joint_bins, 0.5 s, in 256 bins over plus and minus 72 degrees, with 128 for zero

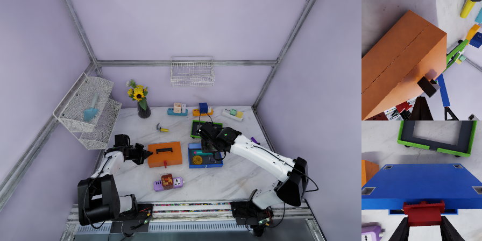R joints 47 87 79 -63 18 41, 267 -95 184, 44 2 -90, 4 -100 0, 40. L joints 11 76 41 -33 46 -60, 277 228 103, 38 -67 -64, 72 -23 66, 0. Camera -128 63 874, 64 -1 -77, -2 -100 0

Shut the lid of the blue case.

137 121 108 138 131 137 109 128 128 128 128 128 128 0
